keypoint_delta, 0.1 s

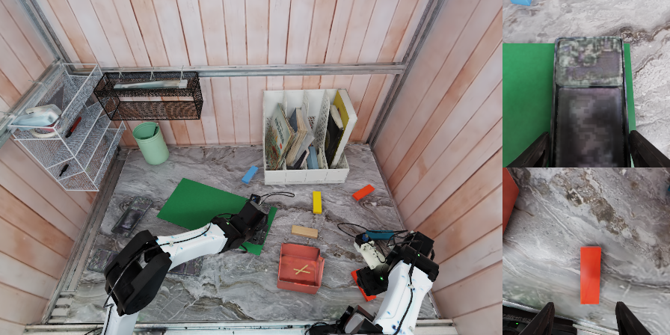R 319 804 235, -7 97 21, 94 -1 33, 56. L -19 852 427, 21 81 55, 93 0 -36, 76. Camera 889, -2 78 63, 100 2 0

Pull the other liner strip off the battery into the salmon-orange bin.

R500501502499497504490499504 L503518498479506500512503488
